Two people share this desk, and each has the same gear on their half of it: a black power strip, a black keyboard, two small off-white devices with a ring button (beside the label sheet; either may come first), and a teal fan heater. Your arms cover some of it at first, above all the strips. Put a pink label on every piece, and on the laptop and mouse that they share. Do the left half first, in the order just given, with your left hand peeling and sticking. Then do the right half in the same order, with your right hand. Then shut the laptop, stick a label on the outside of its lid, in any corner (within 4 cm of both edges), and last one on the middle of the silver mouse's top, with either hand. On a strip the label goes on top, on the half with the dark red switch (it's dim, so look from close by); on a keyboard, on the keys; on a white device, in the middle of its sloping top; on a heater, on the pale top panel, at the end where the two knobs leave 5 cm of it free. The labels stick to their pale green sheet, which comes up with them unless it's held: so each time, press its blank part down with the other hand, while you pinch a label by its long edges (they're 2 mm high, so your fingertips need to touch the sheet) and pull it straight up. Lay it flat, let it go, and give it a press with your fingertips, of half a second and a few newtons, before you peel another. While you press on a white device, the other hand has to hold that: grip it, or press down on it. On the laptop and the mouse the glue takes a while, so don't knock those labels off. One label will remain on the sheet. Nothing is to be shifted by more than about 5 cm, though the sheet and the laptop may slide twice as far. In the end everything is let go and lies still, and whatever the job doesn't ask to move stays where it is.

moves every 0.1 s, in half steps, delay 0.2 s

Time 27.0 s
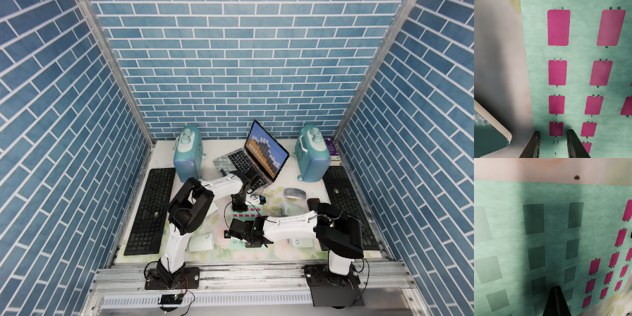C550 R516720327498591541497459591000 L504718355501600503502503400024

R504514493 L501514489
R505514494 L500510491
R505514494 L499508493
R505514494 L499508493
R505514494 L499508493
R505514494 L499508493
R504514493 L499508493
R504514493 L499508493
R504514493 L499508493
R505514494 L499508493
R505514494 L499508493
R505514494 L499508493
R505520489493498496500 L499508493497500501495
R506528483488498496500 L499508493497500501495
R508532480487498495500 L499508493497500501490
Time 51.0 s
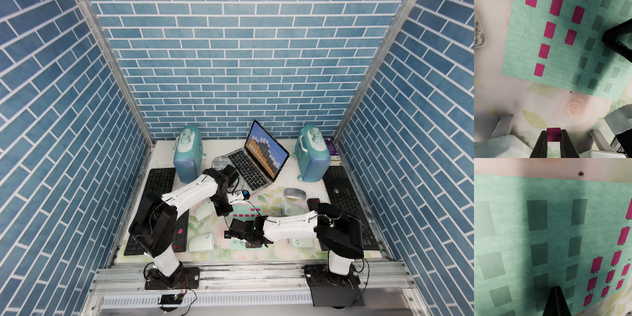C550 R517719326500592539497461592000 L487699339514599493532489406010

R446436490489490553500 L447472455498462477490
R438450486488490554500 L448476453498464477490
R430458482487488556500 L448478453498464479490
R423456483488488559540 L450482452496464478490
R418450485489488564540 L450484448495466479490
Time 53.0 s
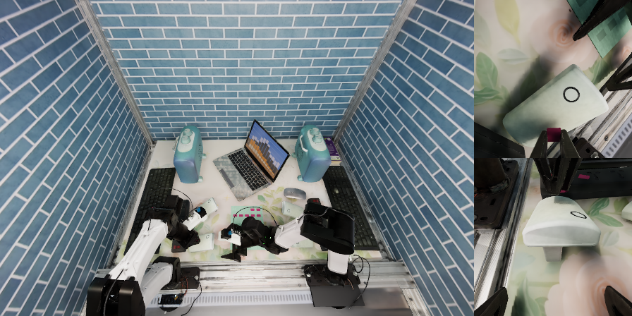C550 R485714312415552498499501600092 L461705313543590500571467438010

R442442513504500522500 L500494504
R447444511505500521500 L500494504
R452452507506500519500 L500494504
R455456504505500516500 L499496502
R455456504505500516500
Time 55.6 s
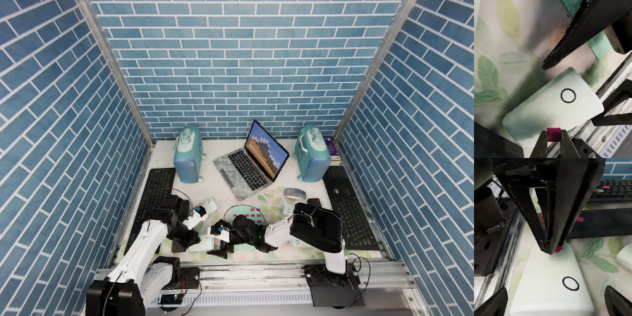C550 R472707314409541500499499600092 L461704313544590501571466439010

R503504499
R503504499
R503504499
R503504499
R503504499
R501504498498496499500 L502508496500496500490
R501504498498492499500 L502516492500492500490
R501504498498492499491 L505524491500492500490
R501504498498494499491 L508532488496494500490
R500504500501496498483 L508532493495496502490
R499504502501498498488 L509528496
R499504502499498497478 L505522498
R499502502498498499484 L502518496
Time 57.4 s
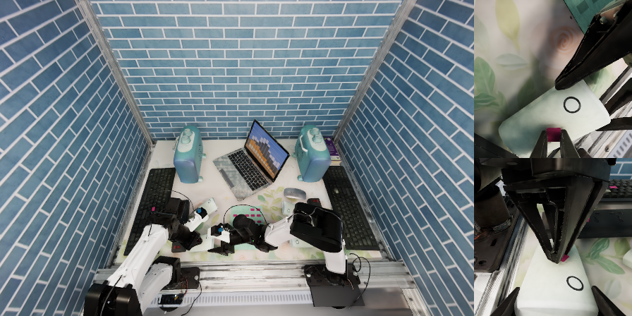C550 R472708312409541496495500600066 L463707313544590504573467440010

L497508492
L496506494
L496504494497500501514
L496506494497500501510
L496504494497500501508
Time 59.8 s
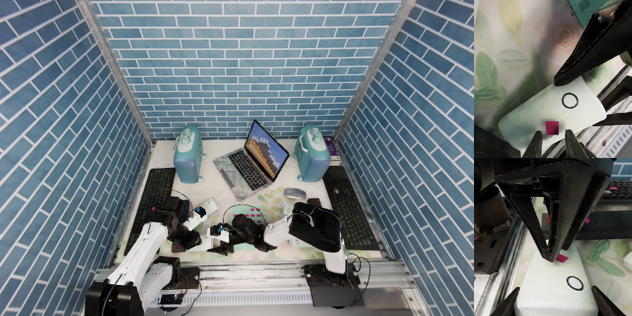C550 R471708313409540495495499600066 L462705313543590502574466441020

hold
L499500502501500498479
L496500503501500498479
L499506502501500498493
L502510501
L506516496
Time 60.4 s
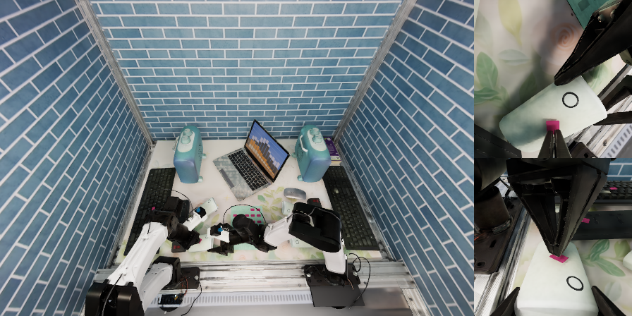C550 R471708313409540496495499600066 L461705313543590503573467441000

L506520492
L506526488
L506528485
L505524487
L504522488494496499500
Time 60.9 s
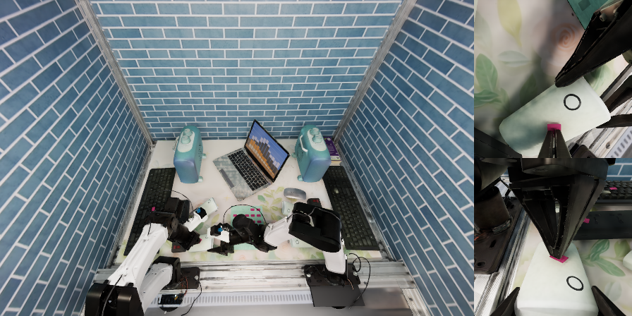C550 R472708313409540496495499600066 L462706313543590504573468440000

L504522488494496499500
L502520487492498498500
L502520487494498499500
L502520487492498498500
L502518487494498499500
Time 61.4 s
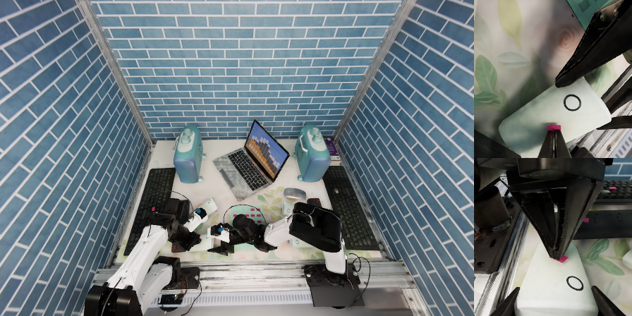C550 R472708313409540496495499600066 L462707313543590505573468440000

L502518487494498499500
L502518487494498499500
L502518487494498499500
L502518487494498499500
L502518487494498499500
L502518487494498499500
L502518487494498499500
L502518487494498499500
L502518487493498501500
L498502495496500500500
L493486501500500500500
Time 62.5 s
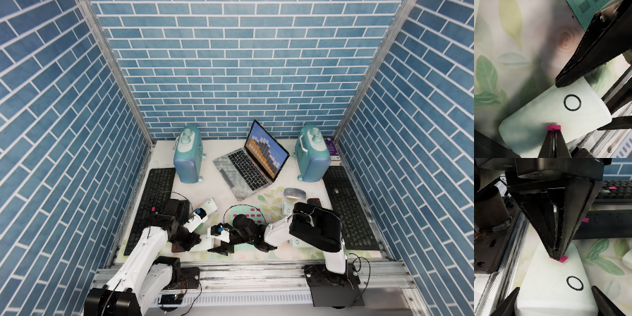C550 R472708313409540496495499600066 L462707313544590506573469440000

L485470499
L480454499
L485462499
L492478494
R500500500500500500528 L499492488496504498500
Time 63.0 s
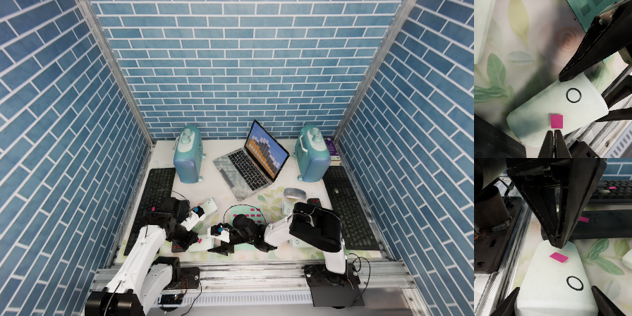C550 R472708313409540496495499600066 L459702315543590508575470440000

R500500500500500500528 L500494491
R497496501502500501518 L502494496
R494486504502500505500 L501496498
R494484504503500508500 L502496501
R494484504503500508500 L501494503
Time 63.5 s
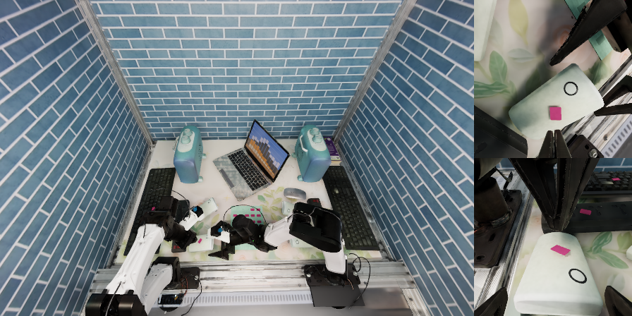C550 R473710312410544495495501600092 L459702313543590506573469440000

R492484503503500508500 L501494503
R495486502502500505500 L501496503
R508490502 L507484513502510505500
R521492504 L514472525502520510500
R543492504 L528468546506530514500
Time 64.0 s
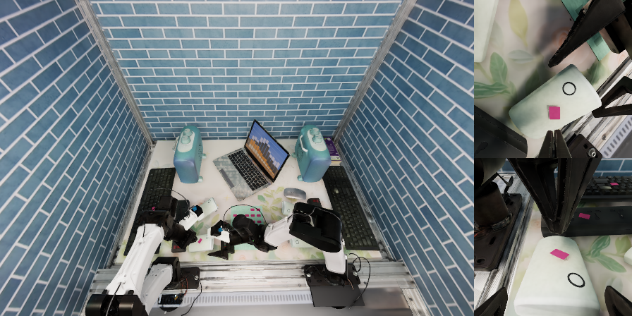C550 R472708313409542496495500600092 L459701313544590506573469439000

R559488503 L537480555505532521500
R559482503506502492500 L543492560508532524500
R553480502510502480500 L546498568510530525500
R550488503515506467500 L548500574515528523525
R561508509515510454500 L550504573515528523525
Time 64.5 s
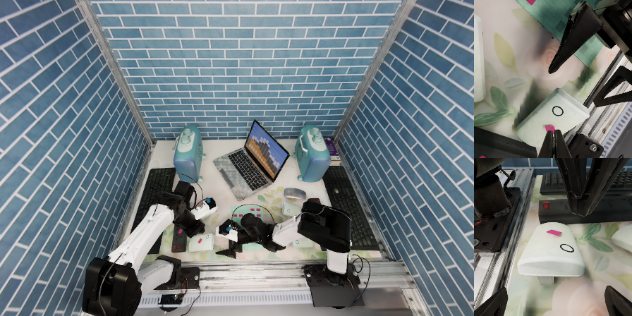C550 R481706314410544499497498600092 L469695322536593496557474422000

R571532511514512442500 L552512569515528523518
R574540513514514438500 L554516566515530523500
R573536515515514436460 L556524562517532524500
R573532515517512437460 L556530558517534524500
R575530516517512437460 L557540552517536524500
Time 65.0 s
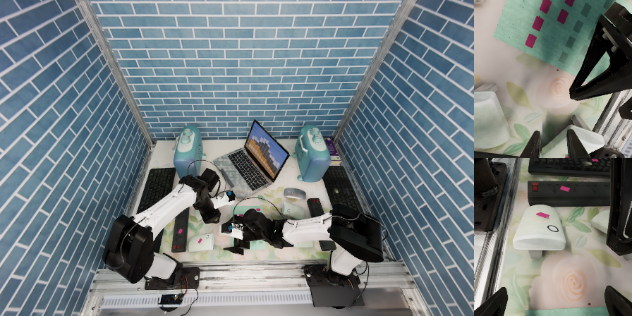C550 R490704317422561509503488599083 L480696333526596494542483411024

R578528515517512437460 L556546549517536524500
R580528514516514438460 L551554544515538523500
R579522516518514439475 L548558543516538522500
R581520517518514439493 L535560536516534522500
R580518519519514440500 L527562530517532520500
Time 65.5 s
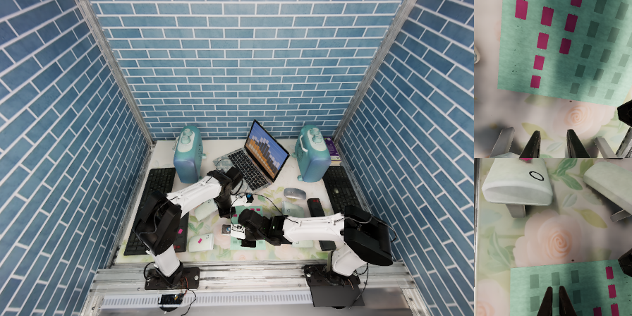C550 R501707321449583523504476597000 L494705342512599494519492402024

R580522519518514439500 L516554522514526516500
R583532518517514437500 L508548520513522514500
R578538515515512440500 L502540517511514510500
R572538512515512445500 L500538513510510507500
R557534507513510453500 L497542505507506508500
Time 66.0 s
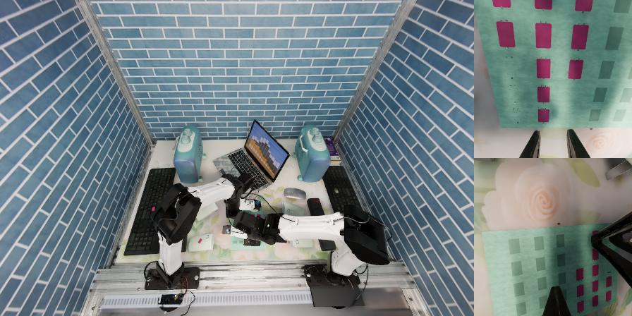C550 R509709324473590535503465594000 L498713344504600497504497400024

R543528504511510461500 L495548502505504507500
R530522502507508472500 L491542495503502508500
R527518500504506479500 L489534495502502510500
R522516500503504486500 L491524495503502508500
R519518498502504487500 L491520495503502508500
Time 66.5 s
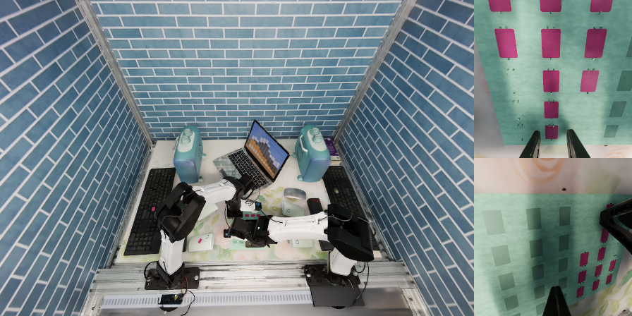C550 R515715326494591541499459591000 L499718346504600500502500400024

R519522498502502487500 L489520495502502510500
R518526496499502488500 L488520492502502510500
R518528496499502488500 L488518492500502509500
R521532495499502488500 L491514495
R523530494499502488500 L493510496
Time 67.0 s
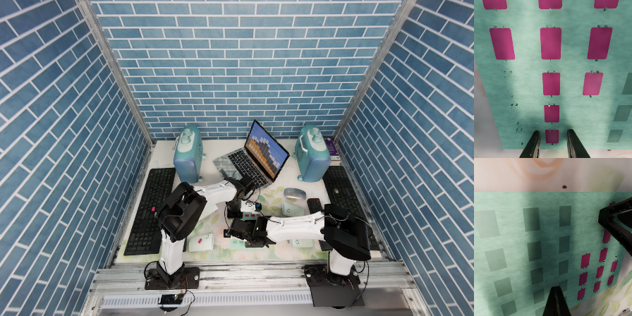C550 R515716326494591542499458591000 L499719346503600501501501400024

R528530490497502485500 L493510496
R530528486495502484500 L494510495
R531528484492502485500 L494508495
R531526484494500486500 L494508495
R528522485494500486500 L494508495
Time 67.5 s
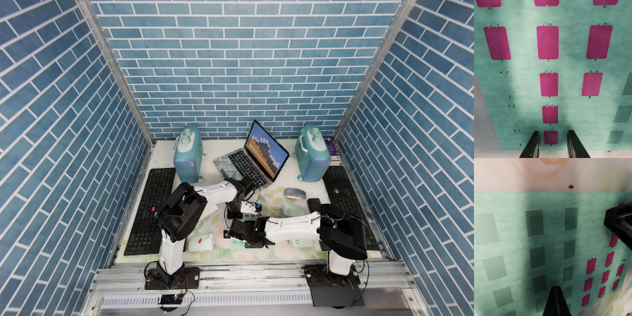C550 R515718326495591542499458591000 L499719346502600501501501400024

R528522485494500486500 L496508495
R525520486496500487500 L496508495
R525520486496500487500 L494508495
R525518486496502487500 L495508497
R524518488495502488500 L496508495
R522514491495502488500 L494508495
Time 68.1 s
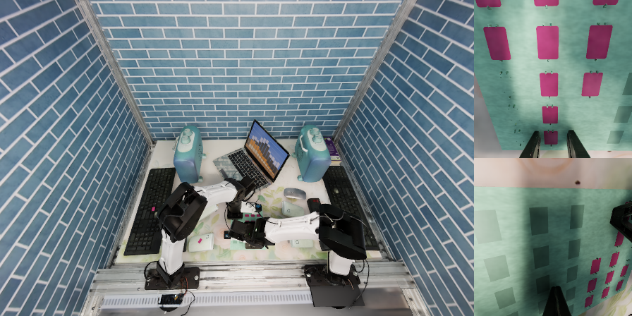C550 R515719326496591541499459591000 L499719346502600502501502400024

R521514490496500491500 L496508495
R520512492496500491500 L496508495
R520512492496500491500 L496508495
R520512492496500491500 L496508495
R519512494496500491500 L493508496
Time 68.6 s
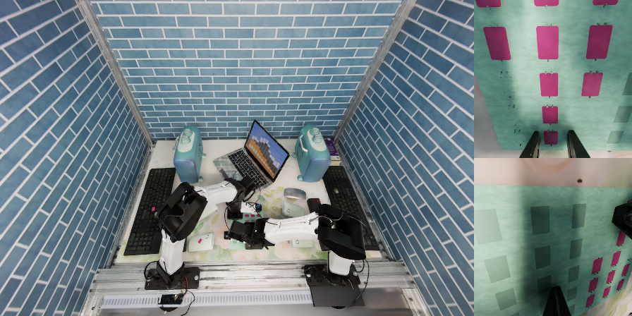C550 R516719326496591542499458591000 L499719346502600502500502400024

R519512494496500491500 L493508496
R519510494496500491500 L496508495
R519510494496500491500 L494508495
R519510494496500491500 L495508497
R519510494496500491500 L495508497
R519510494496500491500 L496508495
R519510494496500491500 L496508495
R519510494496500491500 L496508495
R513520489492500494500 L496510495499498502495
R506528483488498496500 L494510495499498502495
R507532481487498495500 L493510496497498501490
R509536478485498494500 L493510496497498501492
R511542474483498494500 L495510497497498501482
R513546471481498493500 L496510495497498501485
R514550469479498494500 L500502500496498503490
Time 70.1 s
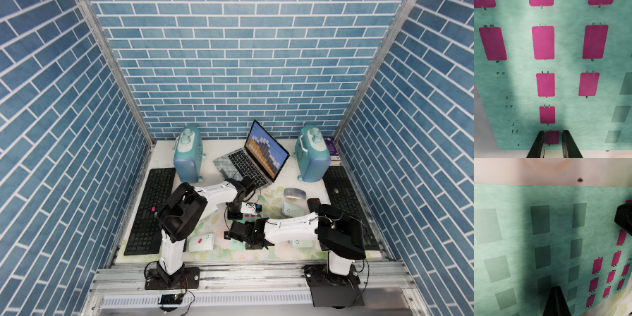C550 R516719326497591542499458591000 L499719346501600502500502400010

R515552467477498493500 L504492505496498503490
R515552467477498493500 L505484507497498501490
R515552467479498494500 L506476510
R515552467479498494500 L504460509
R515552467479498494500 L505444507
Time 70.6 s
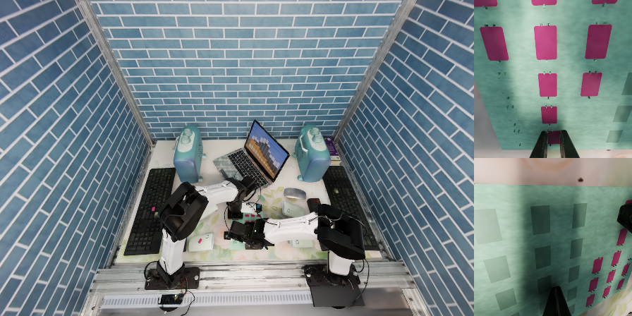C550 R516720326497591542499458591000 L499719346500600501500501400010

R515552467479498494500 L504428506
R515552467479498494500 L504418505
R515552467479498494500 L504408506503486490490
R515552467479498494500 L505400507504472484490
R512544472482498495500 L499394506503458477490
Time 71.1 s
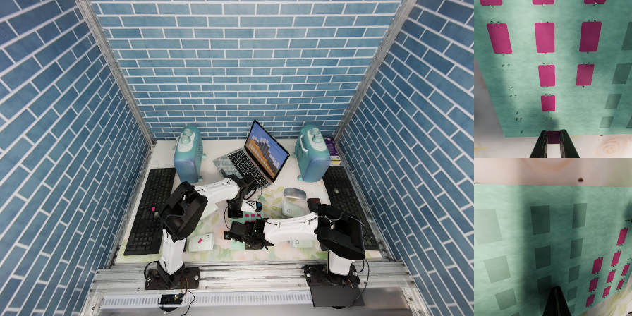C550 R516720326497591542499458591000 L498714345497600498500498400010

R508534480486498497500 L492394507502448474490
R507524486490498497500 L478402509499442470490
R504514493494500499500 L470410507499442470490
R502498496497500501500 L460426504498442470490
R499484502499500502500 L450442497497442471490
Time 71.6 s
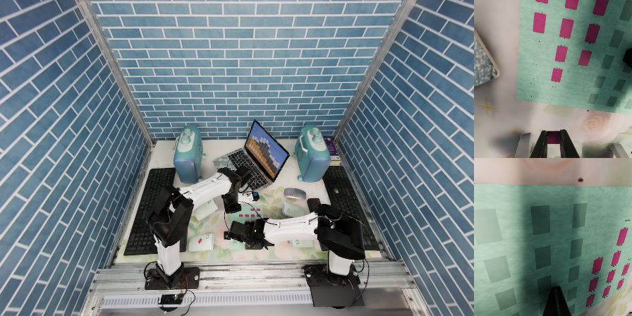C550 R516719326497591542499458591000 L495702347507600500526498404010

R500466500 L448456496496442473490
R500448500 L451462499497444471490
R488438510494494512500 L454466506500444469490
R468426524491488531500 L455468508503444468490
R439420545489480548500 L458468512505446469490
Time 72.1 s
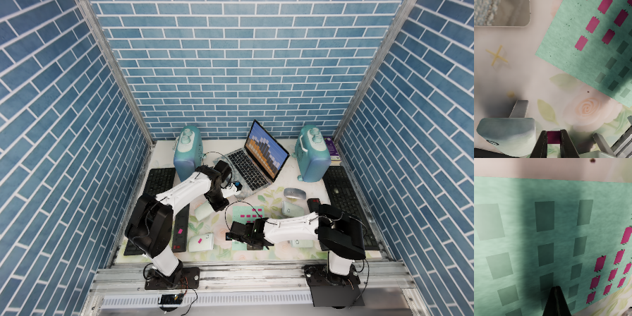C550 R520719323503593538496462593000 L481699346516599499557490419010

R422422561488476559500 L459468515507446470490
R408434565488472563500 L460472517507446470490
R402440564488468563500 L458476517507446470490
R395438565489466566540 L460482520507446470490
R391436568489464569540 L461486523508448471490
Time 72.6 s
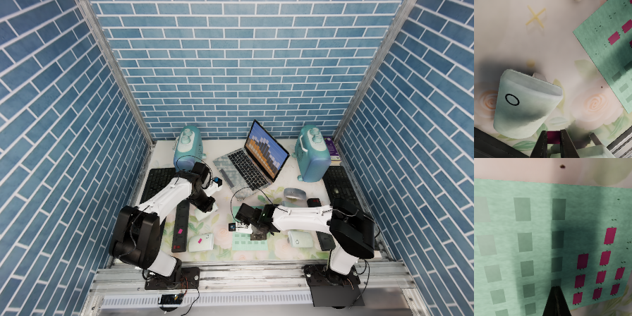C550 R518715329488597523496476597000 L469700345526597504578482441010

R386436574493464571540 L476494526510452471490
R386434577495464572540 L487498529511456474490
R388430578495466572540 L507496530513464475490
R390426578497466572528 L514490534515470479490
R393424578497466572511 L517478533515478483490
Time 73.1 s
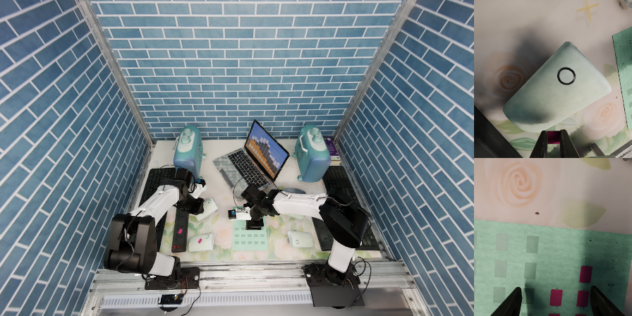C550 R509716339460592499487495599081 L460706345533594510591471470010

R398424576497466572500 L513470531516486486490
R402424573497466572500 L512464529515490488490
R405424571497468571500 L510466523514494489490
R407424567498468569500 L508466520514496491490
R410424562497468568500 L509468518512496490490
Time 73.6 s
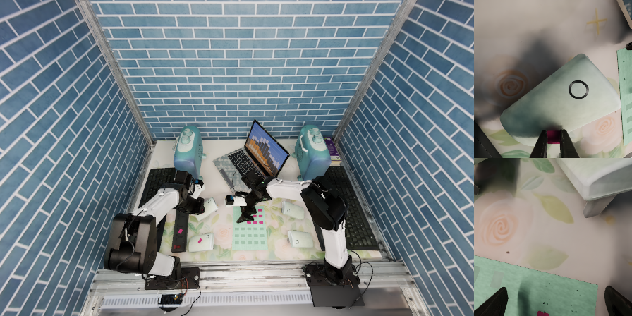C550 R497715349437574478474506596092 L461708347536592514592468476010

R416428549498472564500 L508472515511498492490
R427432537498474560500 L504480513507498495490
R439436523500478552500 L502488510
R444436521505482547500 L500492509
R446436513509488539500 L498492508
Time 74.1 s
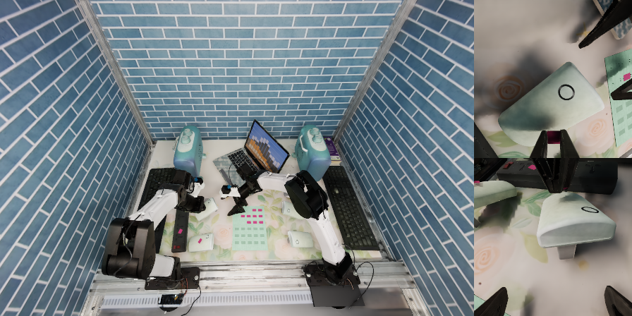C550 R486714355425554462462510592092 L463705348539590518591466476010

R444438512515492532500 L498494508
R445440515518494530500 L499496506
R444442512520496526500
R449446516519496525500
R451448520519498523500
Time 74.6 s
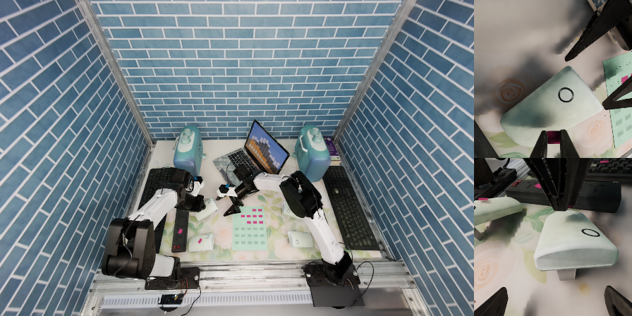C550 R480713352422546456457511589092 L462704349539590520591466476010

R455450522519498523500
R455450522519498523500
R453448521519498523500
R457448523519500523500
R462448526520500522500
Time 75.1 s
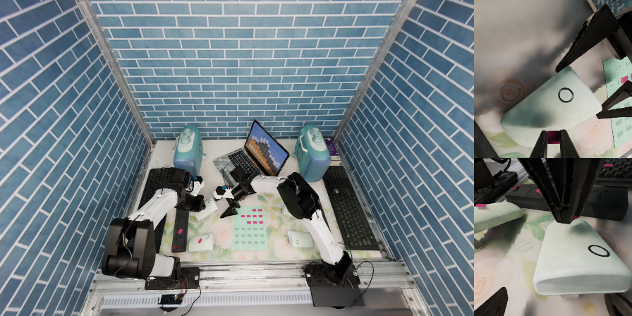C550 R477714351422545456456512589092 L462704349539590520591466476010

R467448528522500523500
R472450528520500522500
R472450528520500522500
R473450527521498520500
R476452526519498519500
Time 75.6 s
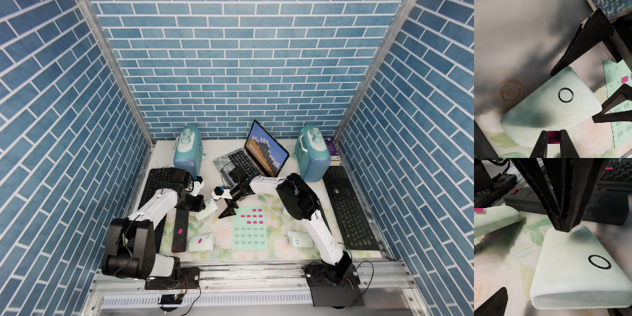C550 R475713351421544456456511589092 L462704349539590520591466476010

R478458520516498517500
R487470511511498513500
R494480504507498508500
R497484501504498505500
R498486499
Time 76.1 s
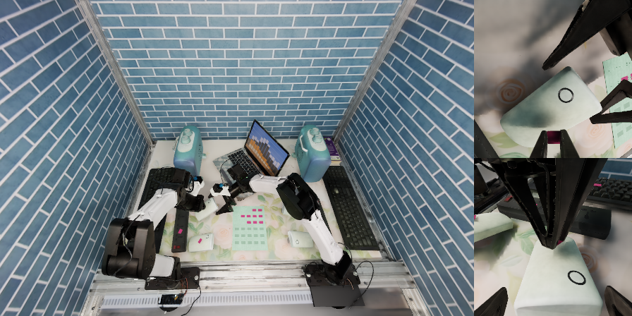C550 R473709354419542459456502590092 L462704349539590520591466476010

R498486499
R500486500
R500488500
R501490498
R501492498
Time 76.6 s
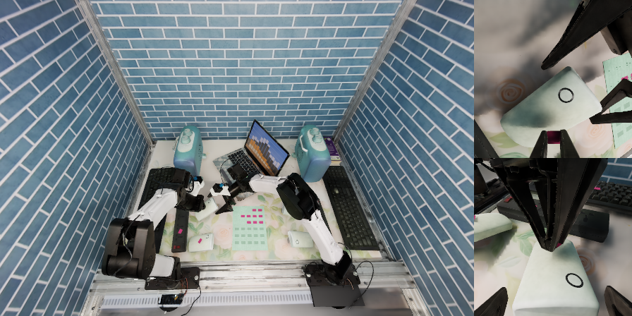C550 R472708354418541459455500589092 L462704349539590520591466476010

R500496500
R500498500
hold
hold
hold
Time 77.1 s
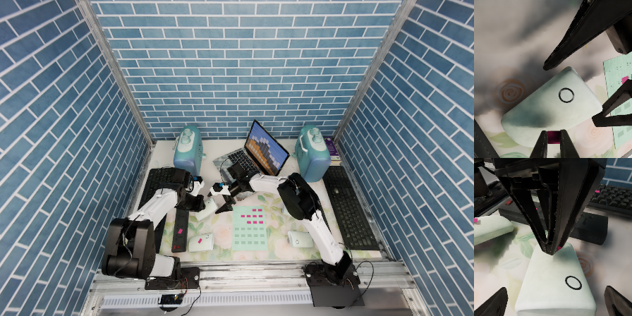C550 R472707354418541459455500589092 L462704349539590520591466476010

hold
L503508504500494500490
L504514506500490500490
R500502500500500500491 L505522507500490500490
R500502500500500500491 L508530502496492498490
R500502500500500500483 L508534493494494499490
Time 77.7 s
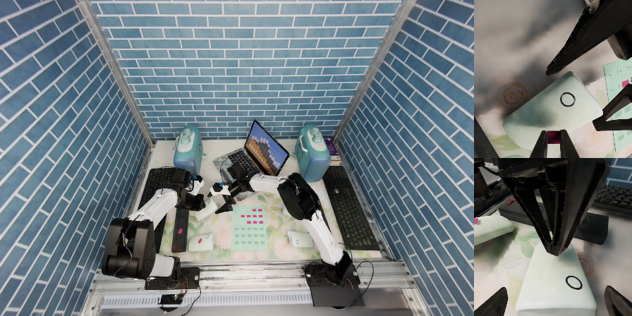C550 R472707354418541459455500589089 L462703352538589523592467478010

R500502500500500500488 L505534489493496501490
R500502500500500500478 L504524488496498500490
R500502500500500500484 L502520487
R500502500500500500491 L500518487494498499490
R500502500500500500492 L501518485493498501490
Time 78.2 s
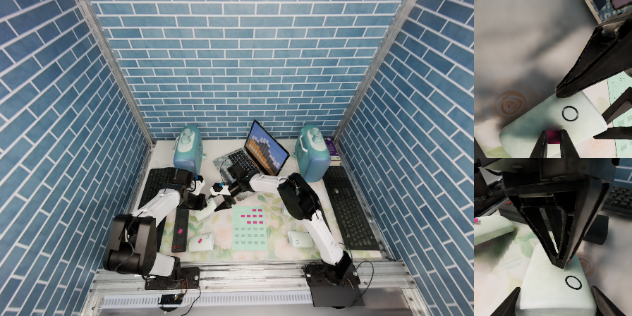C550 R472707354418541459455500589065 L464706353538589524592466479010

R500502500500500500492 L501518485493498501490
L499516484493498501490
L499516484493498501490
L499512484493500501490
L498510483493500501490
